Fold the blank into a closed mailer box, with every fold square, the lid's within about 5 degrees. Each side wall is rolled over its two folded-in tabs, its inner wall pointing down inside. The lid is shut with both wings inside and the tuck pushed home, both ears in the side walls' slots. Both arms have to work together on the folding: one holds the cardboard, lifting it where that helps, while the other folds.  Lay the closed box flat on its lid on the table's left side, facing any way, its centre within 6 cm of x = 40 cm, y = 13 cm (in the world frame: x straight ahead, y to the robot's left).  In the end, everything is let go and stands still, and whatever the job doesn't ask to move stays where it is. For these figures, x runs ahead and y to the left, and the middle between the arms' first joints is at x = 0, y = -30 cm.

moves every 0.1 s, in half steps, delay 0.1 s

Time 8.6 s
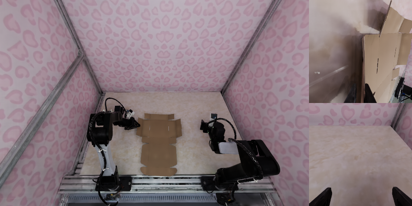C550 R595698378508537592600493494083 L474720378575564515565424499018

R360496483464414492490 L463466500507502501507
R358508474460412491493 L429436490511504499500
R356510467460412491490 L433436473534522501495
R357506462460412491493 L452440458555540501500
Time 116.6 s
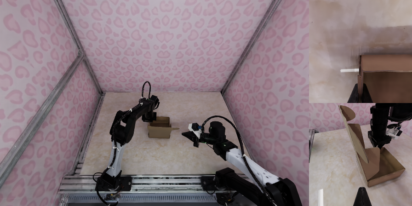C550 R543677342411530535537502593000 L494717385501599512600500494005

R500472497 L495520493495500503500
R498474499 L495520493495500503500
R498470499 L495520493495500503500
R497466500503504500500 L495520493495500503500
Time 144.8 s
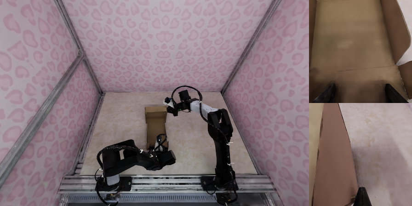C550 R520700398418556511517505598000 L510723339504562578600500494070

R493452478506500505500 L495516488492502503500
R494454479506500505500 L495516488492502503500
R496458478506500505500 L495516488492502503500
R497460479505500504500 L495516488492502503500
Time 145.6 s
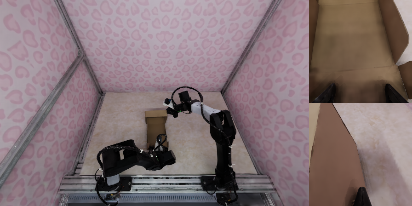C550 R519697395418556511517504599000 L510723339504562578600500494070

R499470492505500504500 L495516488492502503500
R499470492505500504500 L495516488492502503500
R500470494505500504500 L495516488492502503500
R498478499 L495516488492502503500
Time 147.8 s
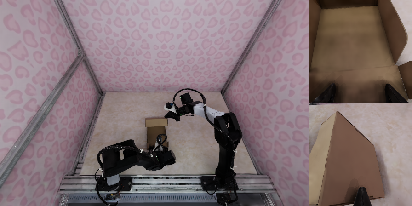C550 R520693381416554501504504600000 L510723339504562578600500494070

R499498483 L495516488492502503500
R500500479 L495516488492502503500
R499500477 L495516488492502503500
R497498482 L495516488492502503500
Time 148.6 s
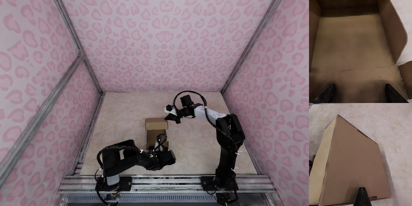C550 R520693378416554501503503600000 L510723339504562578600500494070

R500498497 L495516488492502503500
R500498497 L495516488492502503500
R500498497 L495516488492502503500
L495516488492502503500
L495516488492502503500
R500504497 L495516488492502503500
R501504498 L495516488492502503500
L495516488492502503500
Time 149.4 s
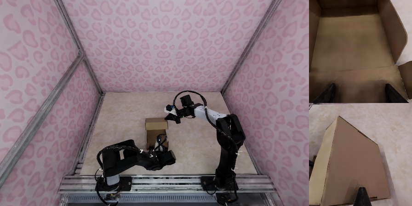C550 R520693378416554501502503600000 L510723339504562578600500494070

L495516488492502503500
L495516488492502503500
L496486480492502503500
L494456473492502503500
L485442460482494503495
L480430456477484501495
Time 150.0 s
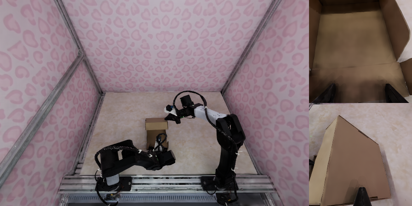C550 R520693377416554500502503600000 L507722336502568573600504494068

L474428469484480497490
L465436482491480495490
L463450491498486496493
L466460499503492497490
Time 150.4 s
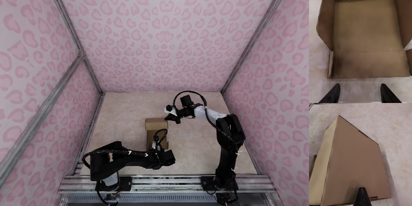C550 R520693377416554500502503600000 L503717331497576565600503501057

L469468510508496497490
L473470516512498495494
L484466518514500493500
L494462519515500492500
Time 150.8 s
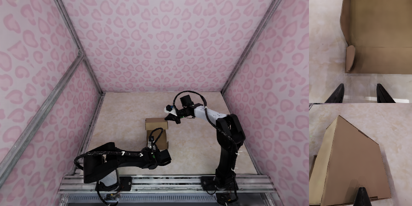C550 R520693377416554500502503600000 L495718329493579561600505505046

L500462521516502490500
L500462521518502492500
L499464523517502493500
L506462524518502492500
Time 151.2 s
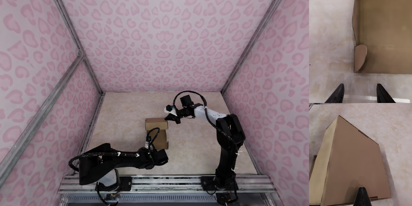C550 R520693377416554500502503600000 L492718329493579560600505505046

L511462523518502492500
L516462522518504492500
L517462523518504492500
L518462521518502492500
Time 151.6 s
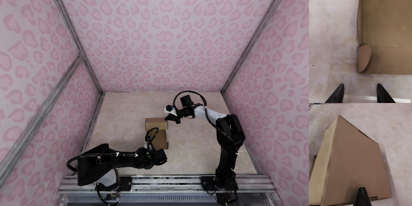C550 R520693377416554500502503600000 L491718329493579561600505505046

L518462521518502492500
L516464522517500493500
L513472519514500496500
L509478514510500498500
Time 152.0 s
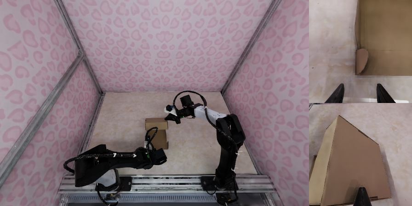C550 R520693377416554500502503600000 L492715331495577564600503504046

L508484509507500498500
L506490505
L503496503
hold
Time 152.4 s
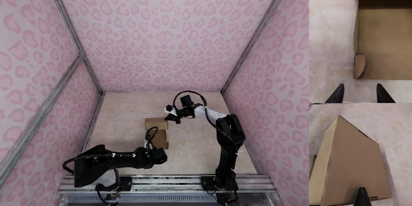C550 R520693377416554500502503600000 L493713332495575566600502505046

hold
hold
L502510510
L503520518
L503530527
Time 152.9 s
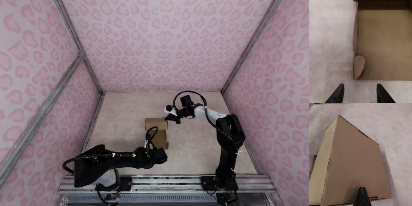C550 R520693377416554500502503600000 L494713333496574567600501505046

L500540527
L500544524
L500544521496506502500
L498540511493506502500
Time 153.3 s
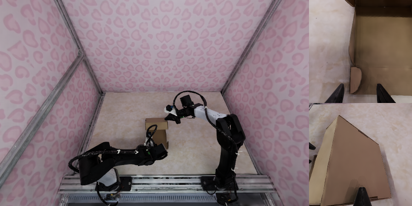C550 R520693377416554500502503600000 L494715338495573568600501506046

L497534500493506502500
L498528493493504502500
L492526488493504502500
L485526487492504503500
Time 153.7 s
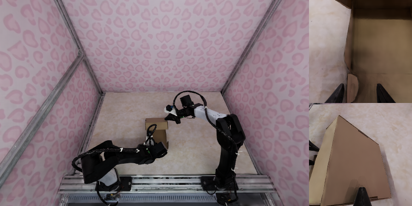C550 R520693377416554500502503600000 L495717341497572569600500505046

L481524486490502502495
L479520487490502499495
L478516489493502496490
L479514487493502496490
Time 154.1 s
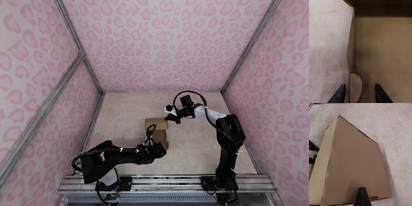C550 R520693377416554500502503600000 L493718341496573569600501505038

L481514488493502496490
L484516488492502493490
L481516488492502493490
L482516487492504493490
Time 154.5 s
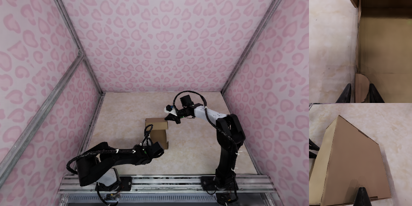C550 R520693377416554500502503600000 L491717340498573569600498505023

L488514489493504496490
L494516489493504496491
L495518488493504499493
L494518489493502499500
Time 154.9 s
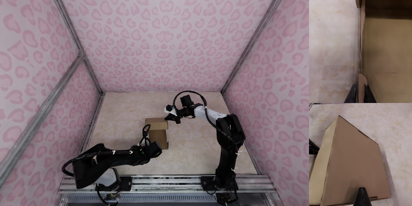C550 R520693377416554500502503600000 L490717340499573569600497504008

L494518489493502499500
L495514490493502499500
L498508493
L500504497
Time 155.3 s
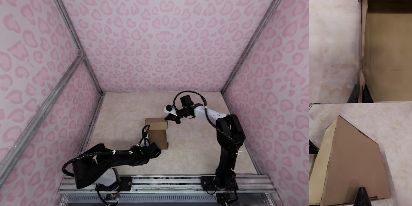C550 R520693377416554500502503600000 L489719339500575566600497503006

L500502500500500500495
L500500500500500500495
hold
hold
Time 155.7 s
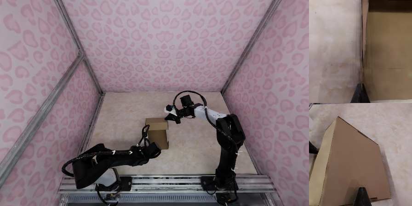C550 R520693378416554500502503600000 L489719339501575566600496503000

hold
L500500500500500500505
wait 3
R500506484
R501514469
R503522454
R502522446
